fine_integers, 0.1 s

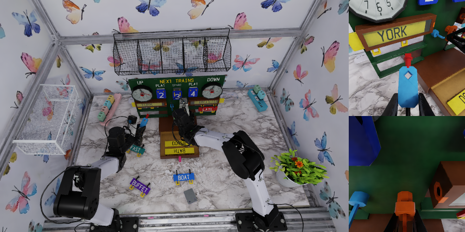R 512 -10 124, 92 -1 -39, -1 -100 0, 19. L 410 199 138, 83 -44 -34, -46 -89 0, 25. Camera -89 36 945, 57 0 -82, -3 -100 -2
51181,-974,12385,26119,-69,17377,1913,41002,19874,13846,23027,-5641,16116,2550

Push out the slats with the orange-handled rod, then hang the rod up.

51043,-885,12104,26144,38,17267,732,40987,19883,13845,23028,-5638,16115,1404
